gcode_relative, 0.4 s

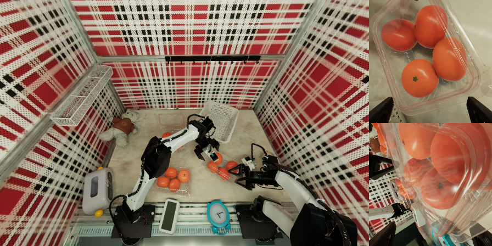R 154 -211 91, 21 79 -58, -29 -52 -81, 94. L 281 -101 96, -26 -48 -84, -45 83 -33, 94. Camera -51 54 796, 64 0 -77, -1 -100 0

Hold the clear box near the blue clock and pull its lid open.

T1 G91 G1 X6.8 Y10.3 Z6.4 A-0.1 B0.6 C-0.4 S94.4
T2 G91 G1 X-4.7 Y-6.5 Z6.2 A-1.2 B-1.1 C0.0 S94.4
